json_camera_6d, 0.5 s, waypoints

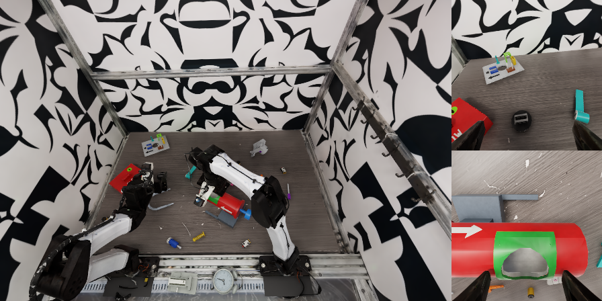R -49 173 860, 3 61 79, -87 -38 33, 73. L -324 107 913, 3 -57 82, 100 8 2, 90. Camera 921, -2 -62 -78
{"right": {"position": [-0.049, 0.173, 0.860], "rotation": [-0.498, 0.693, -0.522, -0.867, -0.377, 0.326], "gripper": 0.073}, "left": {"position": [-0.324, 0.107, 0.913], "rotation": [0.077, -0.820, -0.568, 0.997, 0.082, 0.017], "gripper": 0.090}}

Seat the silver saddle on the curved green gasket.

{"right": {"position": [-0.047, 0.160, 0.844], "rotation": [-0.504, 0.688, -0.522, -0.863, -0.382, 0.330], "gripper": 0.072}, "left": {"position": [-0.324, 0.107, 0.913], "rotation": [0.077, -0.820, -0.568, 0.997, 0.082, 0.017], "gripper": 0.090}}
